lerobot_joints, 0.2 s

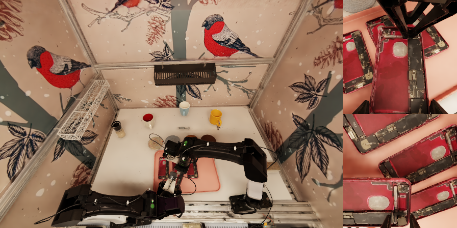R joints 60 109 86 -62 1 1, 187 20 92, 4 6 -100, 86 -51 0, 20. L joints -92 61 25 -27 -39 -51, 103 83 80, 63 -35 -70, -50 -87 -1, 66. Camera -104 80 863, 67 -4 -74, -11 -99 -4
{"right_j1.pos": 60.5, "right_j2.pos": 108.8, "right_j3.pos": 85.7, "right_j4.pos": -62.0, "right_j5.pos": 1.3, "right_j6.pos": 1.3, "right_grip.pos": 22, "left_j1.pos": -91.6, "left_j2.pos": 60.9, "left_j3.pos": 24.9, "left_j4.pos": -27.1, "left_j5.pos": -39.4, "left_j6.pos": -51.5, "left_grip.pos": 71}

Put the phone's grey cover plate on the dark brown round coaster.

{"right_j1.pos": 60.5, "right_j2.pos": 108.8, "right_j3.pos": 85.6, "right_j4.pos": -62.0, "right_j5.pos": 1.3, "right_j6.pos": 1.3, "right_grip.pos": 13, "left_j1.pos": -91.6, "left_j2.pos": 60.9, "left_j3.pos": 24.9, "left_j4.pos": -27.1, "left_j5.pos": -39.4, "left_j6.pos": -51.5, "left_grip.pos": 27}
